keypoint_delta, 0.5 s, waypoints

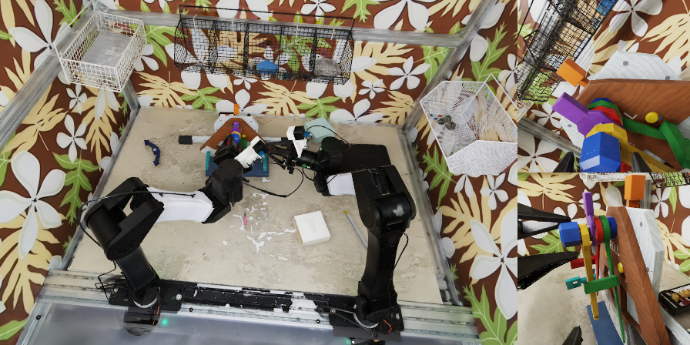R 57 700 576, -95 -3 30, 30 8 95, 33. L -57 655 566, -2 0 100, 60 80 1, 43. Camera 876, 2 82 57, 100 -3 0

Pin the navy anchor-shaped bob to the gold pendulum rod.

R500500500502500504499499496 L502497456504502500497496499
